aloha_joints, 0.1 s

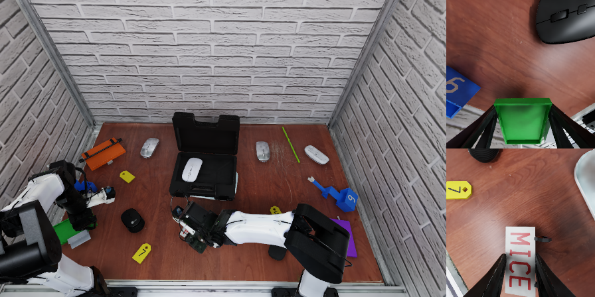R joints 63 98 55 -19 3 4, 186 39 46, 25 39 -89, 84 -54 0, 43. L joints 24 89 57 -56 0 79, 240 407 59, 0 0 -100, -83 -56 0, 77. Camera -119 -43 881, 63 -1 -77, 0 -100 2
[0.411, 1.562, 0.995, -0.986, 0.003, 1.387, 0.84, 1.102, 1.710, 0.964, -0.335, 0.049, 0.075, 0.47]

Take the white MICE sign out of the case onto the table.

[0.411, 1.562, 0.995, -0.986, 0.003, 1.387, 0.74, 1.111, 1.755, 0.932, -0.272, 0.029, 0.058, 0.40]
